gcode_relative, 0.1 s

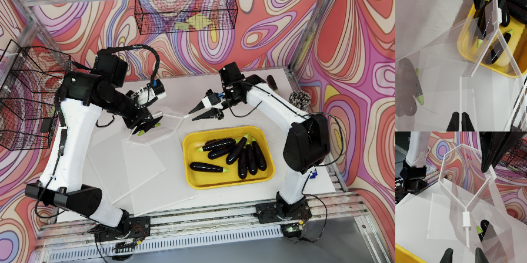R 300 -1 268, -28 94 -21, 86 34 38, 22. L 274 142 314, 19 -43 -88, -91 -42 1, 1. Camera -114 14 865, 50 -3 -86, -10 -99 -3

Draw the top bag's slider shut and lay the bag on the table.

T1 G91 G1 X0.0 Y0.0 Z0.0 A0.0 B0.0 C0.0 S21.9
T2 G91 G1 X0.0 Y0.0 Z0.0 A0.0 B0.0 C0.0 S0.0
